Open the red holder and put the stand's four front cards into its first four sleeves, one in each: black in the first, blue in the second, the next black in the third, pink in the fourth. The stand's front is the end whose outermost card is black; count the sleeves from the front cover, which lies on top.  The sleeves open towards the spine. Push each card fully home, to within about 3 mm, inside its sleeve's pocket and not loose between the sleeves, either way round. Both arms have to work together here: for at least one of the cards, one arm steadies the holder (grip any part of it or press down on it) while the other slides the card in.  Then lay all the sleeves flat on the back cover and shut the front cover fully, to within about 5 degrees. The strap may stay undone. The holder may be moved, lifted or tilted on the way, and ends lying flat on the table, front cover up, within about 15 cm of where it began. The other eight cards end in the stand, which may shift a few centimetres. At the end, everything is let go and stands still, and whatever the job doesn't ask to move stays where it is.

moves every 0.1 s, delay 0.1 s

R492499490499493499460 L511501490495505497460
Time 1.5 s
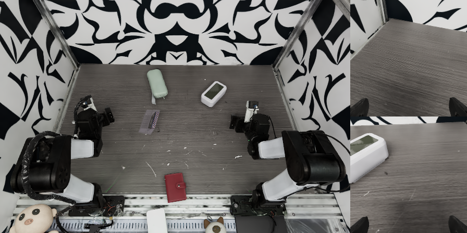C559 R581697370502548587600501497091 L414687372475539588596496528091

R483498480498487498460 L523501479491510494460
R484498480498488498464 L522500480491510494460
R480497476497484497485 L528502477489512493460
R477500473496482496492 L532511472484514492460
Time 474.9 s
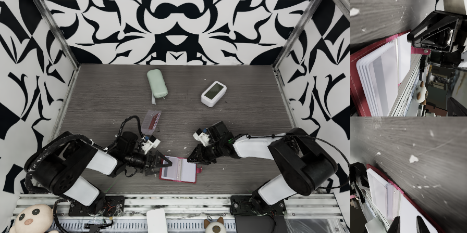C559 R518706318427568489568573507018 L494698310592537487537407499087

R509512493497501494500 L506488507503497501500
R509511494497501494500 L506488507503498501500
R509511494497501494500 L504491509502498500500
R509511493497501494500 L503495509501497500500
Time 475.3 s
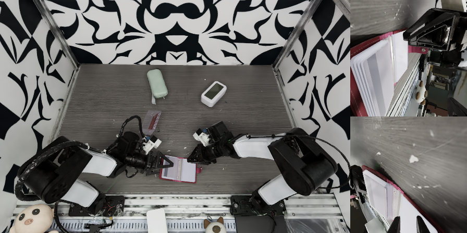C559 R518706318427568489568573507018 L495696309592538487538408498087

R509511494497501494500 L502497509502497500500
R509512493497501494500 L502496509502497499500
R509511494497501494500 L503496509502498499500
R509512493497501494500 L503495508502498499500
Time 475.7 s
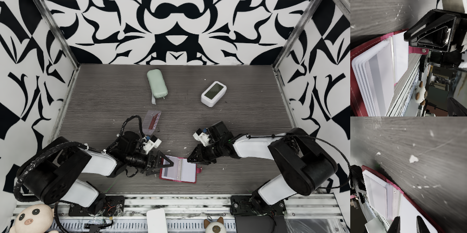C559 R518706318427568489568573507018 L495696309591539488539408499087

R509511494497501494500 L502495507503498499500
R509512493497501494500 L501497505
R509512493497501494500 L501497504
R509511493497501494500 L501497504
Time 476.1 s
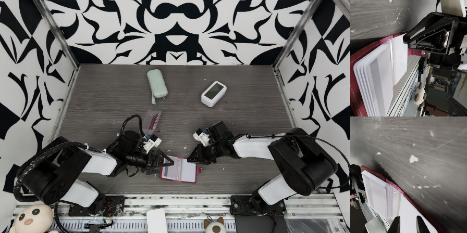C559 R518706318427568489568573507018 L496696310591539489539408500087

R509511494497501494500 L501497504503499499500
R509511494497501494500 L501497504503500499500
R509512494497501494500 L501497504503500499500
R509511494497501494500 L501497503503500499500
R509511493497501494500 L502497502
R509512493497501494500 L502497502
R509511494497501494500 L501498503
R509511493496501494500 L501498502
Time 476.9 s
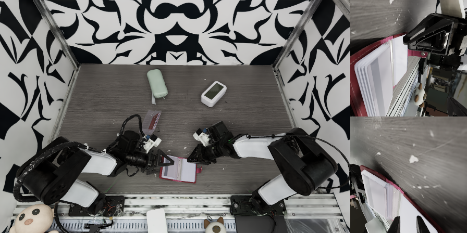C559 R518706318427568489568573507018 L496696310591539489539408500087

R509511493496501494500 L501498502
R509511493496501494500 L501498500500500502500
R509511493496501494500 L500499499498499505500
R509511493496501494500 L504495500498498507500
R509511493496501494500 L507493498497499509500
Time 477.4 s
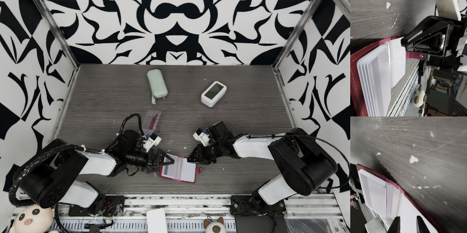C559 R518706318427568489568573507018 L496694311591540492540408498087

R509511493496501494500 L513492496497500510500
R509511493496501494500 L517490496497500510500
R509512493496501494500 L514497495496500510500
R509511493496501494500 L507505495494498510500
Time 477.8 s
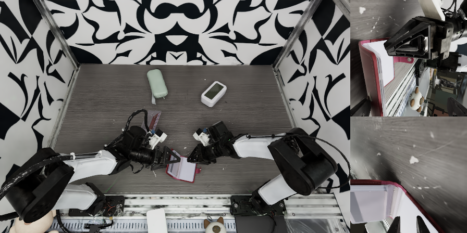C559 R518706318427568489568573507018 L502687311590543491543410491087

R509511493496501494500 L501512495492497510500
R509511493496501494500 L500513494492497509500
R509511493496501494500 L501512495493498509500
R509511493496501494500 L501511493493499509500
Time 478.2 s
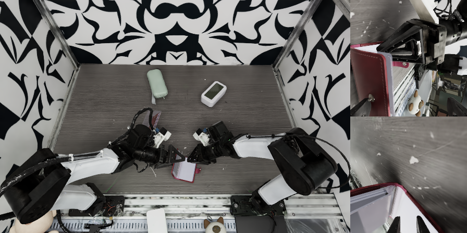C559 R518706318427568489568573507018 L505685312588547494546412490087

R509511493496501494500 L499513490491500508500
R509511493496501494500 L496516488490500508500
R509511493496501494500 L493518487489500507500
R509511493496501494500 L493518487489501507500
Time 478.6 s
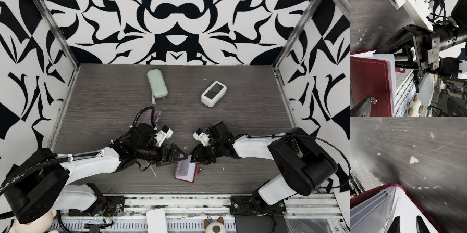C559 R518706318427568489568573507018 L507684314588548496547413488087

R509511493496501494500 L493518486489501507500
R509511493496501494500 L493518486489501507500
R509511493496501494500 L494517487489501506500
R509511493496501494500 L494514489491501505500
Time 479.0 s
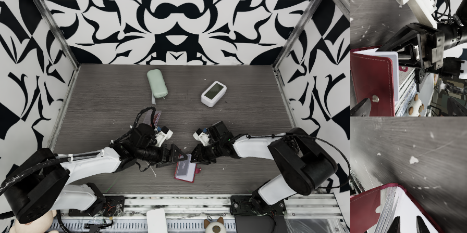C559 R518706318427568489568573507018 L507685313587550495549413490087

R509511493496501494500 L495510492493501503500
R509511493496501494500 L497505494496501502500
R509511493496501494500 L498503496
R509511493496501494500 L499502498
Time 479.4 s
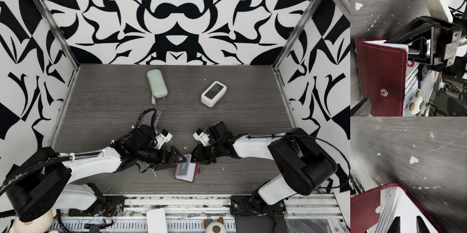C559 R518706318427568489568573507018 L506688311585552491552415496087

R509511493496501494500
R509511493496501494500
R509511493496501494500
R509511493496501494500
R509511493496501494500
R509511493496501494500
R509511493496501494500
R509511493496501494500
R509511493496501494500
R506504496498501497500 L499501499
R504496499500500500500 L499502499
R513496498 L502502499500501502500
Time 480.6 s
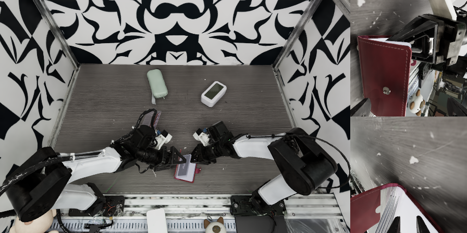C559 R518706318427568489568573507018 L505689310584553490553415497087

R523495497 L506500500501502503500
R530494496 L513498500501503505500
R531491495 L519495503503503506500
R531481494501499499500 L524493505505503506500
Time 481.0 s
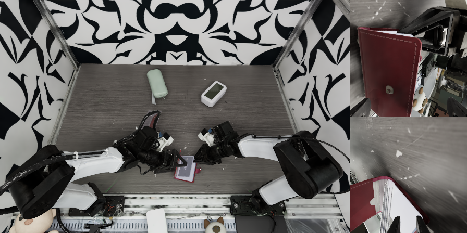C559 R526706318429570490570571504018 L508690308581556486556417496087

R530470494502500499500 L524496504505503506500
R519468498505499501500 L517498505504501504500
R517463500506500501500 L516501505504501504500
R517459501505501500500 L517502505504501504500
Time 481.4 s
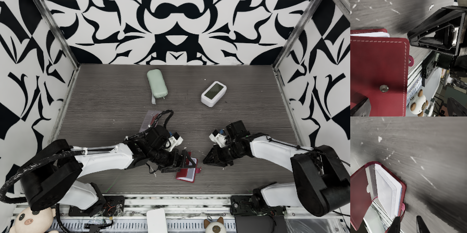C559 R535702315433573490574568500018 L514690307578560483559420492087

R515460504505501500500 L517501505504501504500
R516457503505502500500 L518502505505501503500
R518459500504502499500 L517504504505501503500
R517462499504502499500 L516504504504501503500
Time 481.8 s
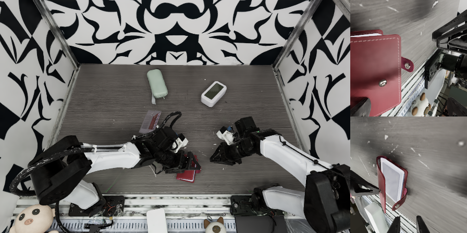C559 R542692314436577494577564497018 L519693306575564482563423489087

R515463500505501500500 L514503505504501502500
R513467499504500500500 L512501507504500500500
R511469500504500501500 L510501507504500500500
R508471501505500501500 L509500507504500499500
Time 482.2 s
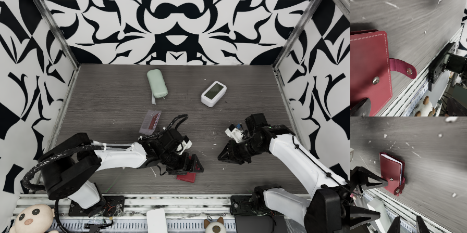C559 R547686313439579495579561495018 L521695305573565480564424488087

R506473502506500502500 L509501506504501500500
R504475503507500502500 L508502506504500500500
R502478505507500503500 L506502506503500501500
R499481506507499504500 L504505505503500501500
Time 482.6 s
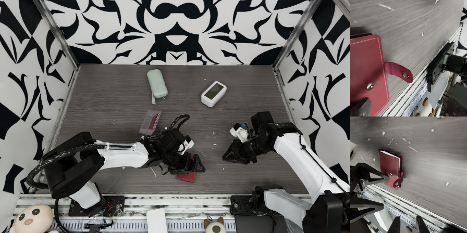C559 R551682312441581494581558493018 L523695305574565480563424486087

R497484507507499504500 L503508505
R496484508508499504500 L503511505
R496484510508499504500 L502513504502499502500
R496484510508500505500 L500513504501499503500
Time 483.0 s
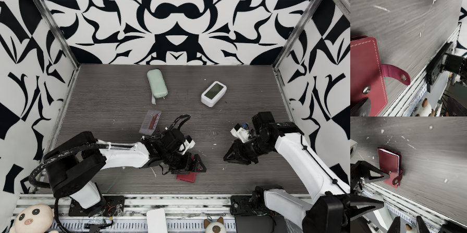C559 R551681312442581494581558493018 L524695305575563480561422485087

R496486508507500505500 L498513503501498505500
R496490505505500504500 L496513502501498505500
R496494503503499503500 L496513502501498506500
R497497502 L496513502500498506500
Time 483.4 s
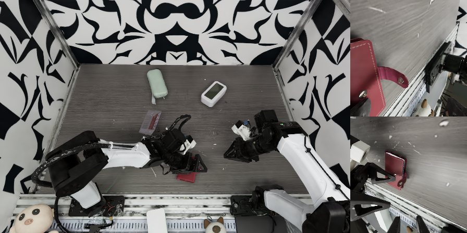C559 R551678313440580499580560497018 L524695305575563480561422485087

R498499501 L496513502500498506500
L496513502500498505500
L496513502500498505500
L495513502500498505500
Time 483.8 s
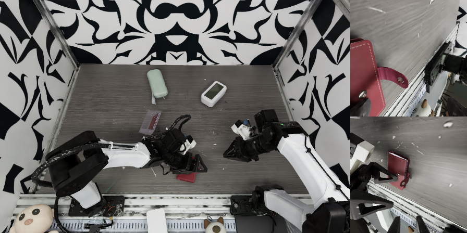C559 R550678313439579499579561498018 L525695305575562480561422484087

L495513502500498506500
L495513502500498506500
L495513502500498506500
L495512502500498506500
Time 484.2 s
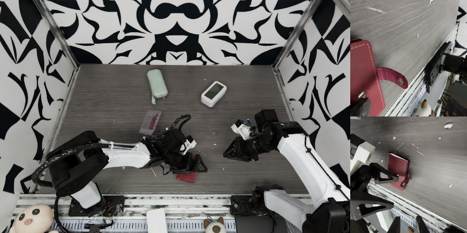C559 R550678314439579499579561498018 L525695305575562480560422484087

L495512502500498506500
R500501500499501500540 L497506502500498506500
R500501500499501500540 L500500501500498506500
R500501500499500500540 L499492501500498505500
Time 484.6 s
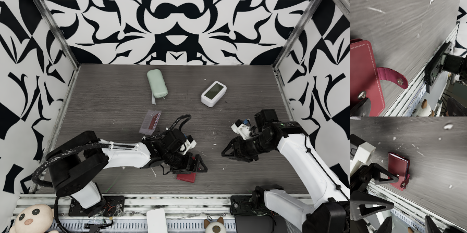C559 R550678314439579500579561498056 L525695305575564480562423484087

R500501499499500500535 L497484502500498504500
R500501499499500500525 L493475504500498503500
R500501499499500500508 L490466505
L484457510502497500500
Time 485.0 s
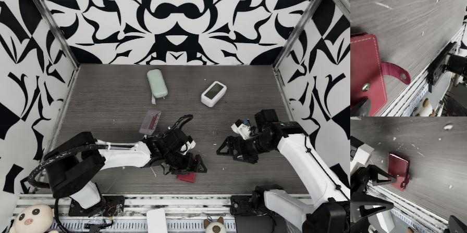C559 R550678314439579500579561498091 L523693304571568479566427486087

L478453514503497499500
L480463514502497499500
L479466512502497500500
L479470508
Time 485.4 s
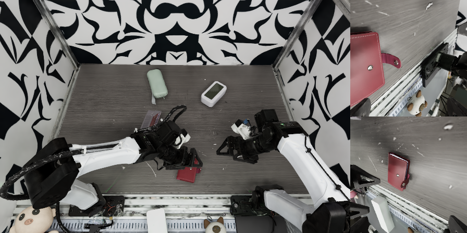C559 R550678314439579500579561498091 L517684307571569483567427487087

L479467509501498499500
L486470508502499498500
L489472506502499497500
L490475505
